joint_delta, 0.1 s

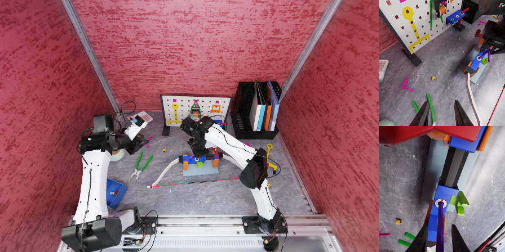R joints 47 126 127 -88 0 116, 295 8 154, 4 3 -100, -93 -36 -5, 29. L joints 12 71 80 -66 41 45, 290 254 296, 54 -55 -64, -72 -70 0, 34. Camera -111 64 879, 63 -2 -77, -1 -100 2

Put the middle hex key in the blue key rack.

R501495509492505497501 L500500500500500500499
